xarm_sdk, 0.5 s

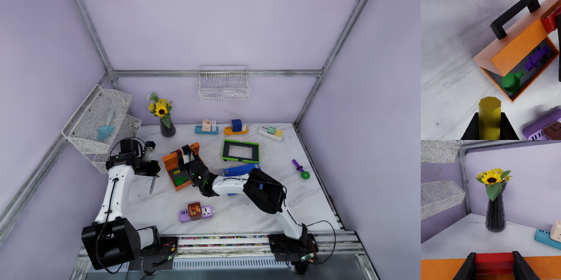R 377 192 193, 88 48 2, 48 -88 0, 40. L 287 306 175, 43 -26 -87, -22 -96 18, 20. Camera -128 63 874, 64 -1 -77, -2 -100 0
right.set_servo_cartesian([376.9, 191.5, 192.5, 10.3, -88.8, -161.7])
right.set_gripper_position(367)
left.set_servo_cartesian([286.8, 305.5, 174.8, 168.4, -27.8, -7.2])
left.set_gripper_position(185)

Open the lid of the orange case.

right.set_servo_cartesian([409.4, 208.2, 195.7, 180.1, -75.2, 29.1])
right.set_gripper_position(314)
left.set_servo_cartesian([287.1, 305.7, 175.0, 168.4, -27.8, -7.2])
left.set_gripper_position(46)
